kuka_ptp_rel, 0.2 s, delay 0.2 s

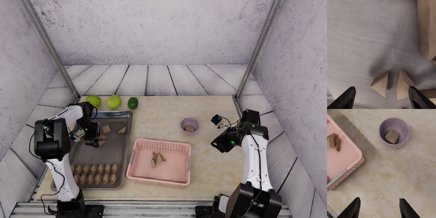R joints -19 70 64 -65 -29 -54, 266 -312 190, 43 37 -82, 64 -77 -1, 55. L joints 5 118 87 -66 8 -96, 361 317 40, -8 -14 -99, 98 19 -11, 74. Camera -166 -79 887, 67 2 -74, 1 -100 -2

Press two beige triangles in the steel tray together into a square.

R: GRIP(55.4)
L: PTP_REL {A1 0.05, A2 0.17, A3 -0.05, A4 0.03, A5 0.13, A6 0.28}
L: GRIP(85.7)
